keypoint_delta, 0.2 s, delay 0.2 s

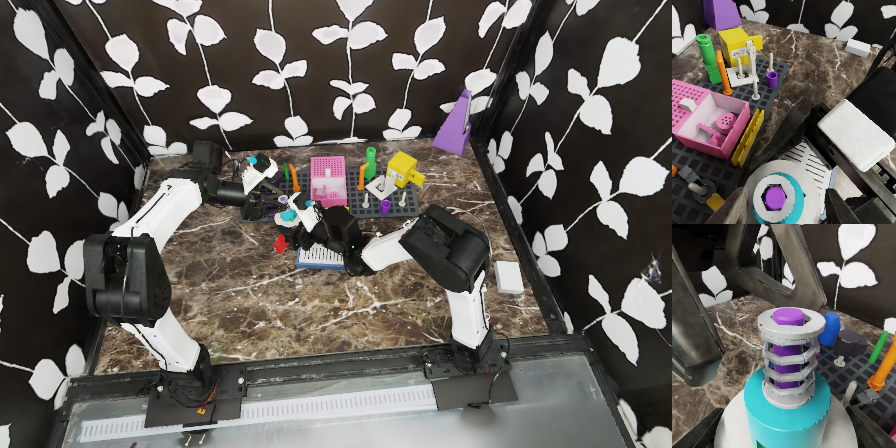R -127 747 511, -79 20 57, 59 1 81, 75. L -145 676 512, 86 48 19, 29 -13 -95, 47. Camera 880, -1 84 55, 100 1 0

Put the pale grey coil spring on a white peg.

R500500500524501533476500466 L508512507498503506498503496
